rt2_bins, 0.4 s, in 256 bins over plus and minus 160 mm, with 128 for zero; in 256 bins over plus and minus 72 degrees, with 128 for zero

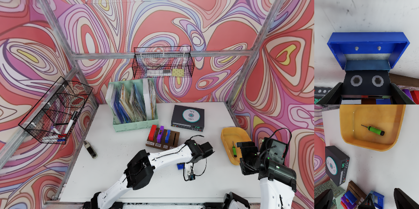R 197 -370 205, 61 -5 -79, -79 -9 -60, 86. L 253 -120 54, 40 11 -91, -19 98 4, 66. Camera -89 3 843, 70 3 -71, 1 -100 -3

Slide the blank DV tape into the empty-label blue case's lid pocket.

0 128 128 128 128 128 128 10 128 128 128 128 128 128 184
